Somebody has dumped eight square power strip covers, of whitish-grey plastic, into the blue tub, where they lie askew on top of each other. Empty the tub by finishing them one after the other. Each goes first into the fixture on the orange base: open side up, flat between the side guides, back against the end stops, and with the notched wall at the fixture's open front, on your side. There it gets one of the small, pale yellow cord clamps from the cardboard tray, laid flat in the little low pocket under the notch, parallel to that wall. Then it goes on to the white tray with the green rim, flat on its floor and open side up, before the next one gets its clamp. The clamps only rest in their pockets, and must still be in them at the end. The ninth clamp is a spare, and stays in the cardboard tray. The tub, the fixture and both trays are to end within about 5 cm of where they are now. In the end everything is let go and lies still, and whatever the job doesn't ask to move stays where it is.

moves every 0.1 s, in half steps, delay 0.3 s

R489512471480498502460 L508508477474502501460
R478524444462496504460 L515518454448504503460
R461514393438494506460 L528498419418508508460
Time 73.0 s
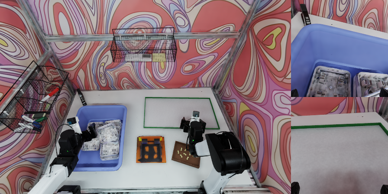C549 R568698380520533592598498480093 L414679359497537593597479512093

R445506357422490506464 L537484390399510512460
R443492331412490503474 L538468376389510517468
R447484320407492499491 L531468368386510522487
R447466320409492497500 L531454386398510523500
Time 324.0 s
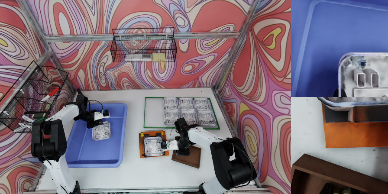C549 R541716333485599499499500600019 L428705377543588518521509403002

R502482500506504501495 L495546490488498499499
R503460506514508503495 L495544490488498499499
R497432510520526502495 L497536490490498499499
R493410515522542502506 L495528492494500501499
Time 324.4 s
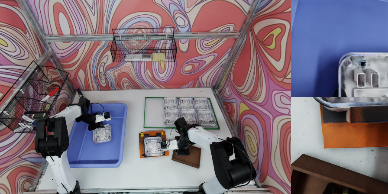C549 R541716333485599500499500600015 L428712375544589512521503402002

R481424512512570499500 L495520494496498500523
R469442511504590496500 L496520496496498500523
R460466506495600494500 L496514496496498500516
R458480504492602497500 L496510496498498500500
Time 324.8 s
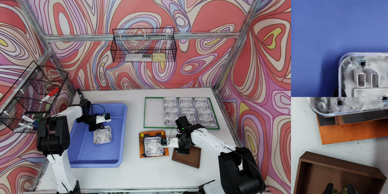C549 R539705335483598511515492599015 L428714375544589510521501402008

R458490506490604499500 L496484500506498501500
R456492506492604501500 L494460503512498503500
R452492507494602503500 L492430505522498504500
R448492507494602503500 L489406507529496507500
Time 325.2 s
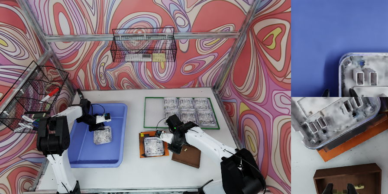C549 R531702334489599511550496587015 L428714375544589510521501402023

R449492509494600505500 L491426473524492516500
R451494511497598506500 L492458441515488525500
R453496511499588506500 L503490389501486532500
R455500509501580506500 L513500368498488536500
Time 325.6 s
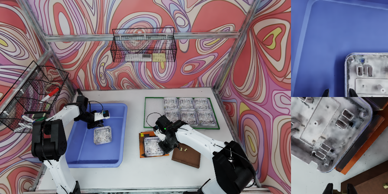C549 R522702333492599507583502556015 L428703377543588521521513403023

R465512508498556500500 L517512390495494529500
R473520509498536496500 L512520422494498519500
R483514512502520496500 L498526464493496513500
R487504513506510499500 L492528479493494511500
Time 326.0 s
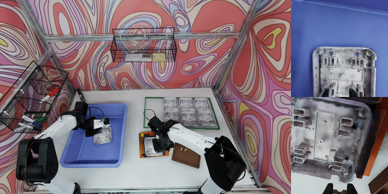C549 R515703332494600505598505519015 L431698359533591524521518404023

R489492515508504501500 L489516491497494510500
R491490515510502501500 L491512493499496508500
R491490515510502501500 L491512493499496508500
R491490515510502501500 L493512493499498508500
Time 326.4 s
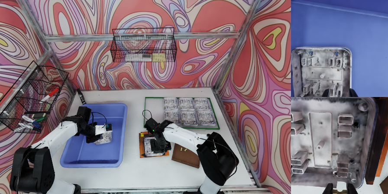C549 R514706332497600501600503508015 L433699352530593522521516404023

R492492517510500501500 L493510495501498506500
R495492515508500501500 L496504498
R497494512506500501500
R499496506 L498496504
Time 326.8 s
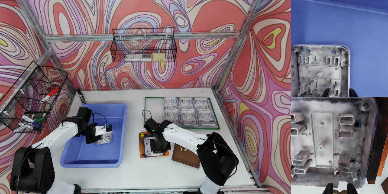C549 R513706332497600502600503507015 L432701351527594521521515404023

R500496504
hold
hold
hold
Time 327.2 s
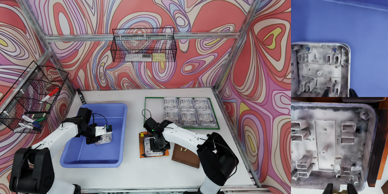C549 R513706334496600505600503507015 L431701351526594522522517404023

R506508495496500496500
R511518493491500493500
R513524491489500491500
R515530488487500489500
R513528489489500489500
R513522489491500491500
R511516491491500493500
R511514491491500495500
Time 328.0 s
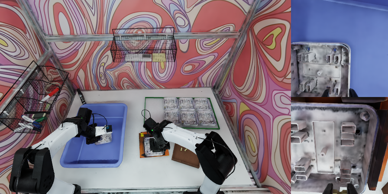C549 R513708333498600503600502507015 L431701351526594522522517404023

R511514491491500495500
R511514491491500495500
R509514491493500495500
R507508491496500496500
R504504496
R504502496
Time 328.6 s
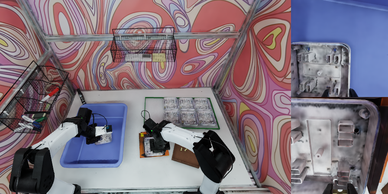C549 R514709333500600501600500507015 L431701351526594522522517404023

R502502498
hold
hold
hold
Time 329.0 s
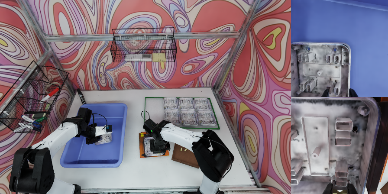C549 R514709332501600500600499507015 L432701352526594522522517404023

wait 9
R500500500500500500514
R500500500500500500505
hold
hold
R496478504507500505500
R493458509511500511500
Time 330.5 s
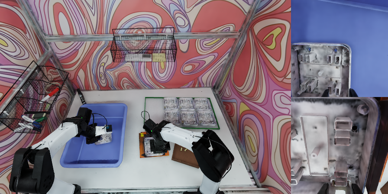C549 R514709332501600500600499507021 L432701352526594522522517404023

R489448509517482512500
R487442509523466512500
R488452505527434505532
R490464505528412501532
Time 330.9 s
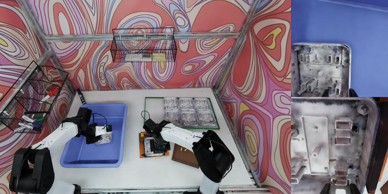C549 R514707333499600502600501508021 L432701352526594522522517404023

R484472504532392499516
R481470506536382502500
R477468508541376508500
R473466513542372514500
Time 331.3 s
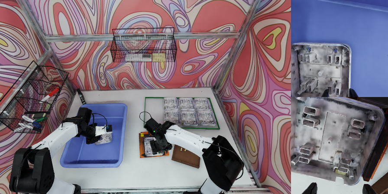C549 R514703332496600509594501535052 L432701352526594522522517404023

R467464513540370520500
R463464512537370524500
R463466510533380529500
R462466506529388529500
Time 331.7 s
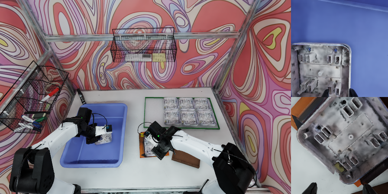C549 R514702330485598516552494585052 L432701352526594522522517404023

R464468504523420526500
R466470503516448520500
R472474503512470517500
R476476504510484515500
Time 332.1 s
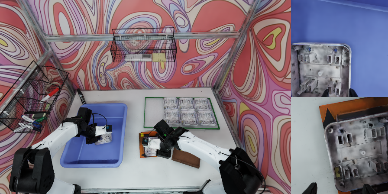C549 R513700330469594513506489599052 L432701352526594522522517404023

R481476506509490513500
R483478508507494513500
R486480505507496509500
R490486505505498508500
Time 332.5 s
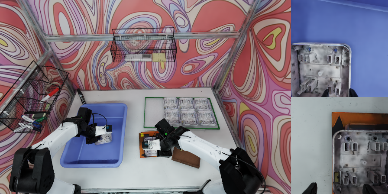C549 R511700330465593511495486599052 L432701352526594522522517404023

R494494503
hold
hold
hold
